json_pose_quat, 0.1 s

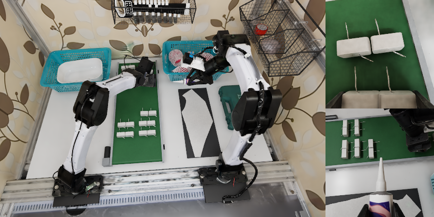R 338 -184 244, 6 68 -73, 99 -10 -1, 25. L 522 8 43, 62 -9 -78, -16 -99 -1, 76. Camera -161 -40 851, 52 -3 -85, -7 -100 0
{"right": {"position": [0.338, -0.184, 0.244], "rotation": [0.249, -0.693, -0.622, -0.267], "gripper": 0.025}, "left": {"position": [0.522, 0.008, 0.043], "rotation": [0.023, 0.941, -0.077, 0.329], "gripper": 0.076}}

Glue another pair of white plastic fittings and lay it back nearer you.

{"right": {"rotation": [0.250, -0.692, -0.622, -0.268], "gripper": 0.000}, "left": {"position": [0.524, 0.006, 0.090], "rotation": [0.047, 0.926, -0.072, 0.367], "gripper": 0.060}}
